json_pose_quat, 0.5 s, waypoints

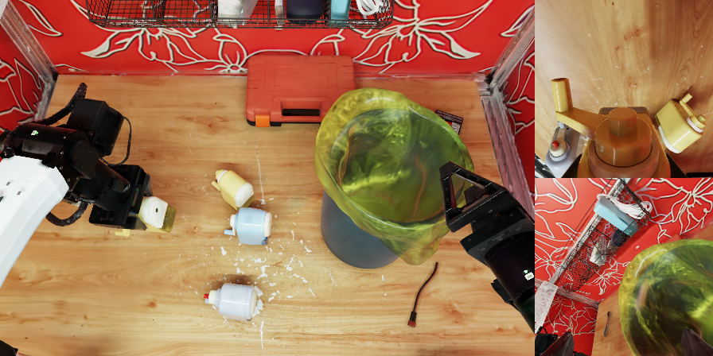R 235 -241 400, 94 27 -22, 1 -65 -76, 76. L 293 214 172, 7 -23 -97, 99 -14 10, 47. Camera 12 -24 838, 46 3 -89, 2 -100 -2
{"right": {"position": [0.235, -0.241, 0.400], "rotation": [0.345, -0.746, 0.232, -0.521], "gripper": 0.076}, "left": {"position": [0.293, 0.214, 0.172], "rotation": [0.110, 0.752, 0.648, -0.050], "gripper": 0.047}}

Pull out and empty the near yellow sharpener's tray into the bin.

{"right": {"position": [0.252, -0.125, 0.377], "rotation": [0.308, -0.837, -0.039, -0.451]}, "left": {"position": [0.328, 0.151, 0.249], "rotation": [0.320, 0.831, 0.431, -0.143], "gripper": 0.000}}
